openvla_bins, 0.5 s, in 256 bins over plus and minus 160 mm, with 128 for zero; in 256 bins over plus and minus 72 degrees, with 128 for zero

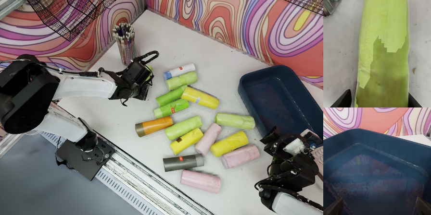R 440 103 613, 54 -60 59, 81 57 -17, 92. L -104 -82 771, 8 -12 99, 95 30 -4, 60. Camera 699, -1 -39 -92

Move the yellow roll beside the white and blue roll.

128 128 128 128 128 128 255 132 121 72 126 130 135 170
